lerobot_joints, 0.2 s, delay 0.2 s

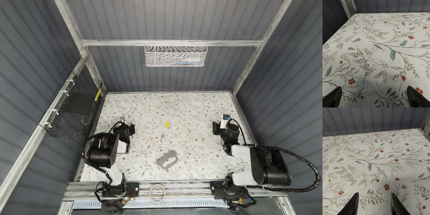R joints -4 84 20 41 -5 3, 375 -314 90, 92 2 -39, -1 -100 -9, 46. L joints -3 100 24 50 -18 -2, 393 340 41, 86 27 -44, 25 -96 -12, 95. Camera -104 78 900, 61 -1 -79, -2 -100 0
{"right_j1.pos": -4.0, "right_j2.pos": 83.7, "right_j3.pos": 19.8, "right_j4.pos": 41.4, "right_j5.pos": -4.9, "right_j6.pos": 3.4, "right_grip.pos": 48, "left_j1.pos": -2.6, "left_j2.pos": 100.3, "left_j3.pos": 23.7, "left_j4.pos": 49.7, "left_j5.pos": -18.2, "left_j6.pos": -1.6, "left_grip.pos": 100}

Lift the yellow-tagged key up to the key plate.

{"right_j1.pos": 2.6, "right_j2.pos": 82.4, "right_j3.pos": 27.0, "right_j4.pos": 28.4, "right_j5.pos": -9.5, "right_j6.pos": -2.6, "right_grip.pos": 22, "left_j1.pos": -2.6, "left_j2.pos": 100.3, "left_j3.pos": 23.7, "left_j4.pos": 49.7, "left_j5.pos": -18.2, "left_j6.pos": -1.6, "left_grip.pos": 100}
